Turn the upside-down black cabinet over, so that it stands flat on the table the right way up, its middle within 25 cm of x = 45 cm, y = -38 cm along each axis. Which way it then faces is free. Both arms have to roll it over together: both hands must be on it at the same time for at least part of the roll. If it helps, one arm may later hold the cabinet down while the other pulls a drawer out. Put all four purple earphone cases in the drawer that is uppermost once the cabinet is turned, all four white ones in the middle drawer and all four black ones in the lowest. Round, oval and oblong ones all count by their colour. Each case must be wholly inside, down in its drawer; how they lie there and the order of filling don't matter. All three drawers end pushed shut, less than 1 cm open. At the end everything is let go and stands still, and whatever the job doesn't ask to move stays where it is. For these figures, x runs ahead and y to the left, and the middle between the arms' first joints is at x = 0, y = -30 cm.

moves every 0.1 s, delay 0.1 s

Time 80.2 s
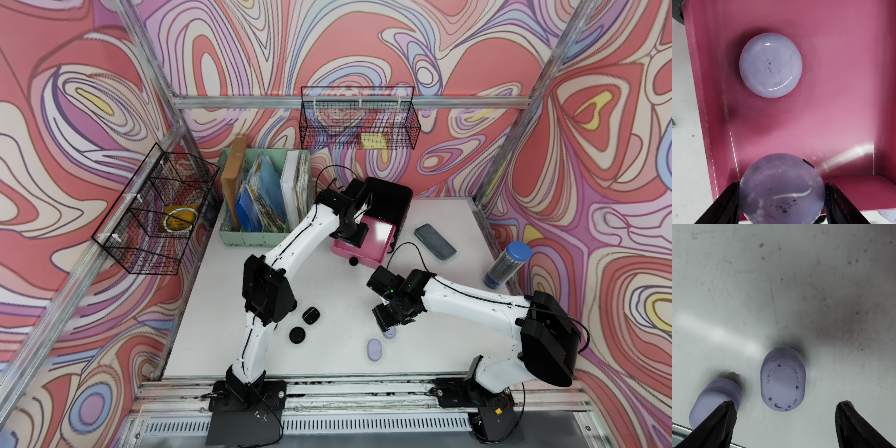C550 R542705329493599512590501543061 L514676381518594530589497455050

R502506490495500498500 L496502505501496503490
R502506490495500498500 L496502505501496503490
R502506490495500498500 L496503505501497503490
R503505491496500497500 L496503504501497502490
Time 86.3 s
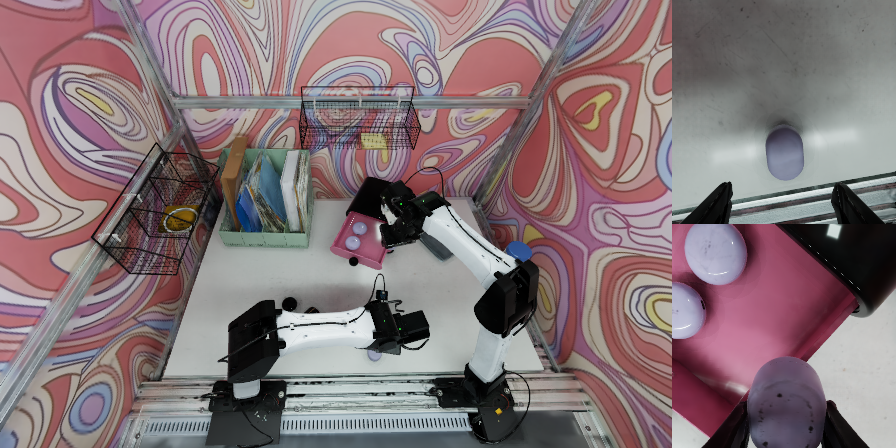C550 R544674378490594532596502526041 L531698313507596529599497486062

R487495513 L494519495501496503500
R489496511 L493517495501497504500
R491497510502500499490 L492515496501498504500
R491497509 L491515497501498504500
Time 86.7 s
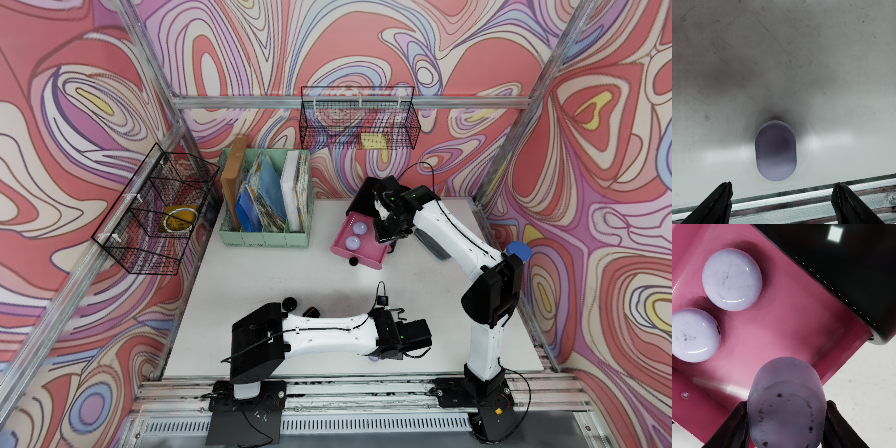C550 R540673382490594532596501526041 L532701311508595529599496488062

R491498509 L490515497501498504500
R491497509502499500490 L490515497501498505500
R491497509 L490515497501499505500
R493497507 L490513498501499505500
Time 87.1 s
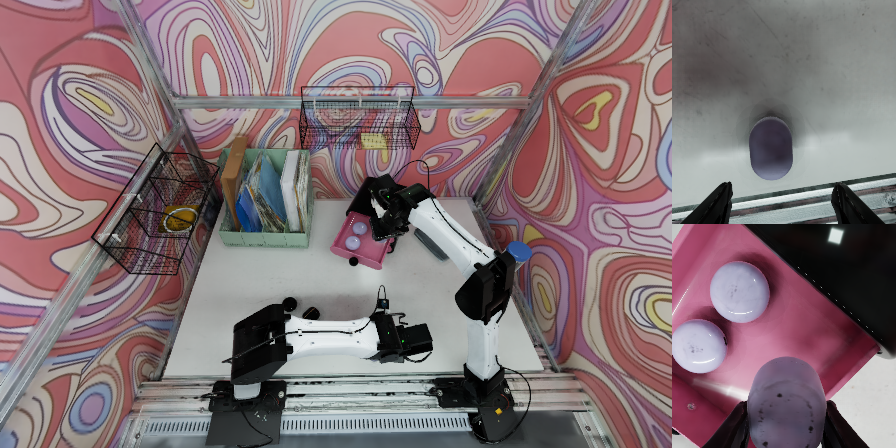C550 R537674384490594532596501527041 L533703309508595529599495489062

R494497506 L488512500501499505500
R495497504 L488510501501499505500
R496497503 L487510501501499505500
R496497503 L487510501501499505500
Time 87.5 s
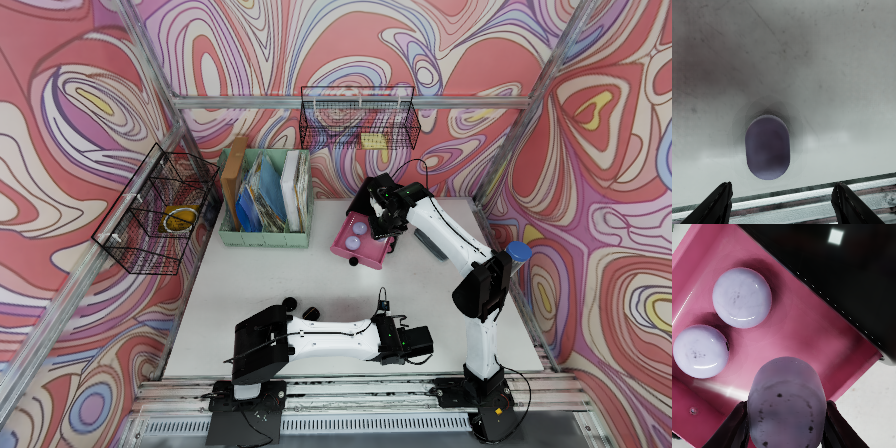C550 R537674385490594532596501527041 L534703309508595529599494490062

R496497503 L487510501501499505500
R497498503 L489508501501499505500
R499499503 L493504501501500503500
R500500502 L496502501
